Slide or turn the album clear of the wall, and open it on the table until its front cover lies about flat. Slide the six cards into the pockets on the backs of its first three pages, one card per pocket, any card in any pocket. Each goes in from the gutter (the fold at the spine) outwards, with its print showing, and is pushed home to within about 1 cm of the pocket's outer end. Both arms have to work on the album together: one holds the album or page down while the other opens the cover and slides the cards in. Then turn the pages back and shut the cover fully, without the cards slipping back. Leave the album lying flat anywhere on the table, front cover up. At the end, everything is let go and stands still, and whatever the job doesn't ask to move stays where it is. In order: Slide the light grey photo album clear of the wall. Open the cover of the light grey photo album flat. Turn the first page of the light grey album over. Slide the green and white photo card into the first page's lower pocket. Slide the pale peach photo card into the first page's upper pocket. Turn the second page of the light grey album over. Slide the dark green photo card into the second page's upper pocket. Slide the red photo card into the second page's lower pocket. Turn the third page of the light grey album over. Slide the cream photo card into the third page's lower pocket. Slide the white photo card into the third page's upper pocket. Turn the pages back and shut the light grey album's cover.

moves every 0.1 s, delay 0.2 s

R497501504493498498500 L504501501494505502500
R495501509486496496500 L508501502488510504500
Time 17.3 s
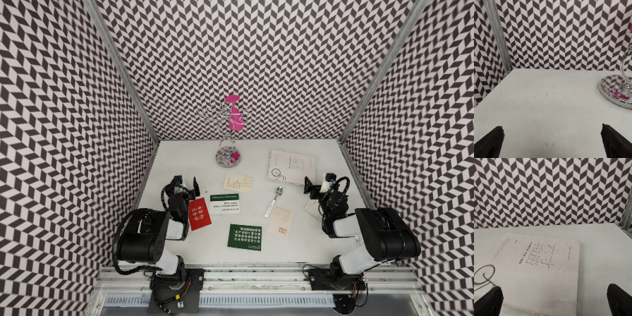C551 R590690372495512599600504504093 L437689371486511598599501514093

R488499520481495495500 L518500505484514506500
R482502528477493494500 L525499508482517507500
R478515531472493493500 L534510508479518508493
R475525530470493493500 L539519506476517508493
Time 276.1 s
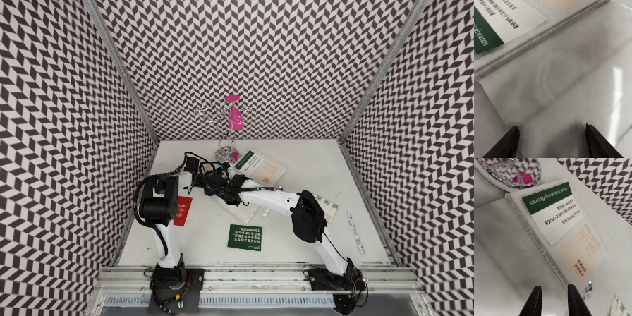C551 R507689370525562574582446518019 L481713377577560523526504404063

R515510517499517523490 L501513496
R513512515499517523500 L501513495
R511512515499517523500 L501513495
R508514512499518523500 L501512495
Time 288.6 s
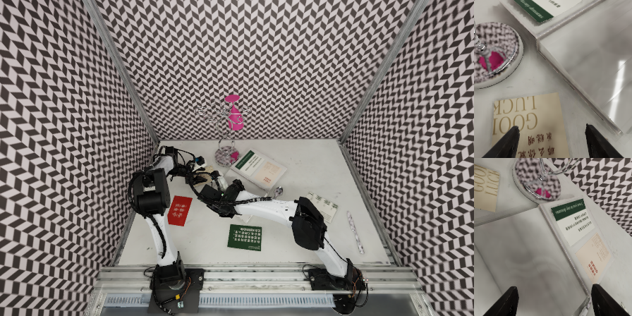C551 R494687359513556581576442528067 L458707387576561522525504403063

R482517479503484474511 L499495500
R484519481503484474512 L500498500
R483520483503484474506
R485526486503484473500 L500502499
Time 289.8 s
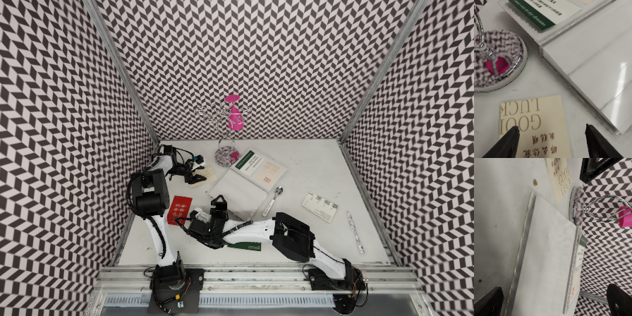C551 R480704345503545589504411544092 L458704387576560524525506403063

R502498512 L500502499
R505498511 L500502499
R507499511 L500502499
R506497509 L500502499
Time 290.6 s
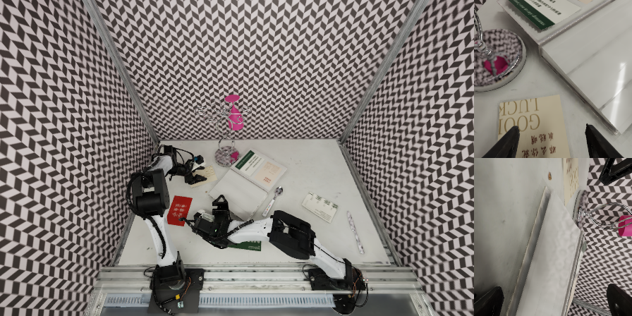C551 R481708349502542591496409542092 L458704387576560523526505403063

R503495506
R502495504
R501495502
R501496501
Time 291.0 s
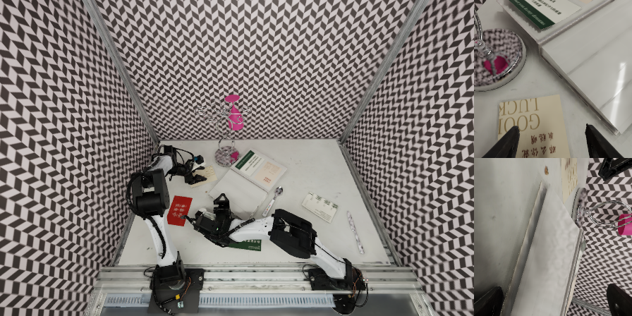C551 R483708350502541591496409541092 L458704387576561523526505403063

R501496501
R501496501
R501496502
R501497502
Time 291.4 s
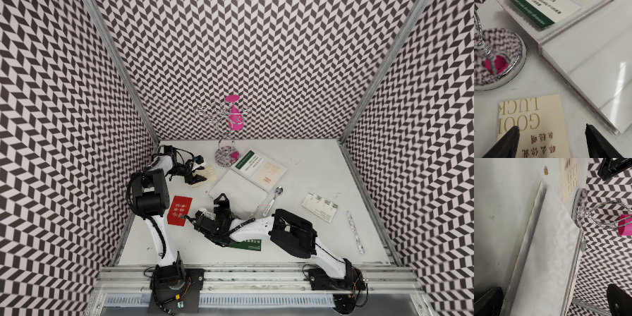C551 R483708350501542591496409542092 L458704387576561523526505403064

hold
hold
R500502499
hold
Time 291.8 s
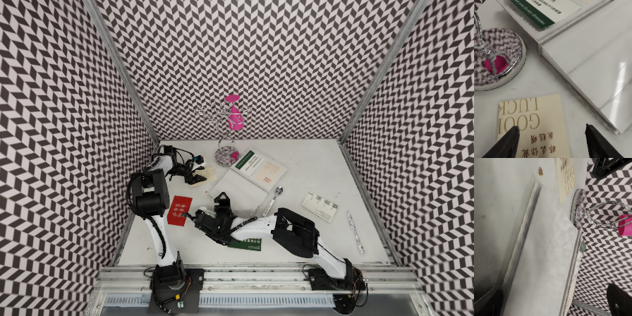C551 R483707351500543590498410543092 L458704387576561523526505403064

hold
R500502500
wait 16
R500502500
R500503500
R500503500
R500503500
R501503500
R501503500
R501503500
R501503500
R501503500
R501503500
R501502499
R500501500
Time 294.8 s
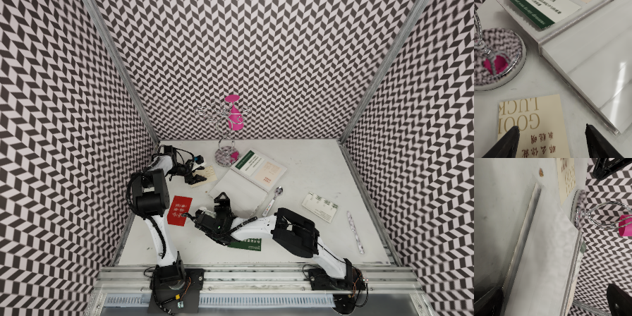C551 R483707351500543590498410543092 L458704387576561523526505403064

hold
hold
hold
hold
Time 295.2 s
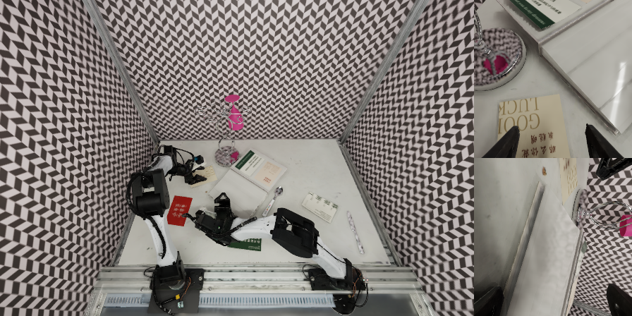C551 R483708351500543590497410543092 L458704387576561523526505403064

hold
R499497500
R498497501
R498497501
R499497501
R499497500
R499497500
R499497500
R499497501
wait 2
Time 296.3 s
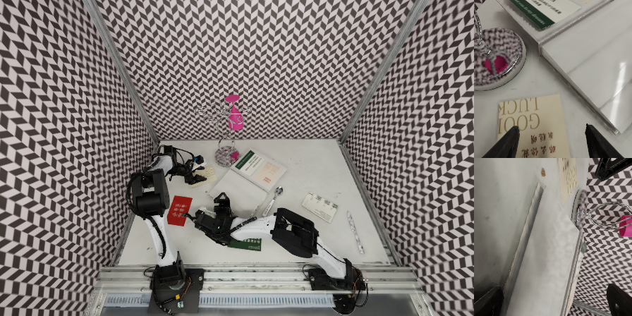C551 R483707351500543590497410543092 L458704387576561523526505403064

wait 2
R501500502
R502500503500501501500
R504500505
R505500507500502501500
R504500506
R503499504
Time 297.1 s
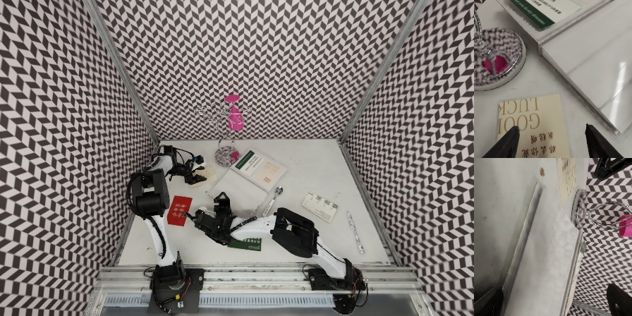C551 R483707351501543590497410543092 L458704387576561523526505403064

R501498503
R500496505501501502500
R499492508501502503500
R499489511501503504500
R498486514502503505500
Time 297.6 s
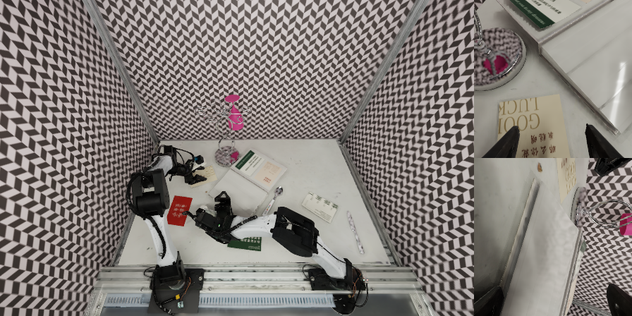C551 R483707352501543590498410543092 L458704387576561523526505403064

R499487515502503505500
R500476510507501501500
R499464506512499497500
R499457503514498496500
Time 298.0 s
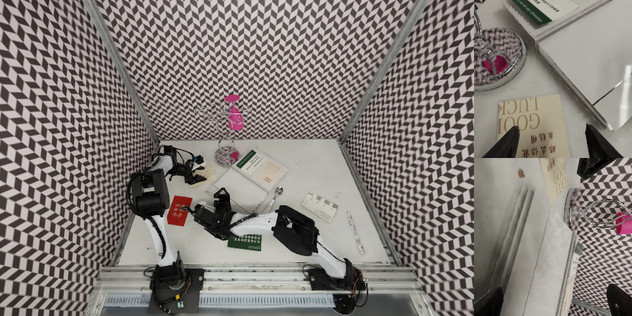C551 R482703355501542591502409542092 L458704387576561523526505403064

R504449502518499497500
R508440503520500500500
R509436504521501503500
R509437507520502506500
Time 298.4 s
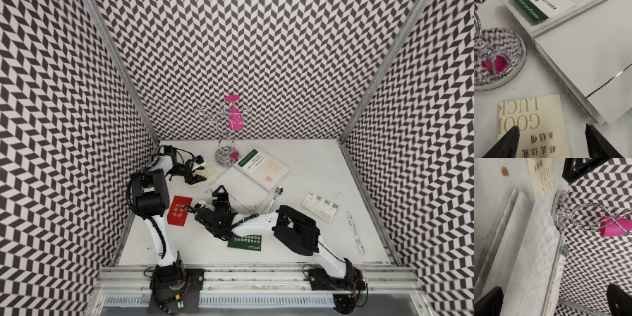C551 R482698357501532595493406532092 L458704387576561523526505403064

R511440509519501507500
R513443510518501507500
R519441516517501507500 L508502496
R525438524516501508500 L516504492
